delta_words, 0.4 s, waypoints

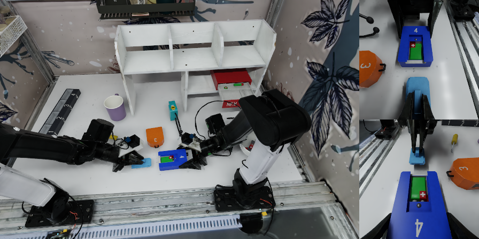R 3 691 397, -88 46 -11, -13 0 99, 70. L -152 670 375, 80 60 8, 11 -3 -99, 8. Camera 712, 0 76 65, 100 1 0

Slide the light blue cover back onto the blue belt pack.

R tipaway 0 close 41 L right 14 up 3 away 6 tipaway 1 tipright 1 close 8
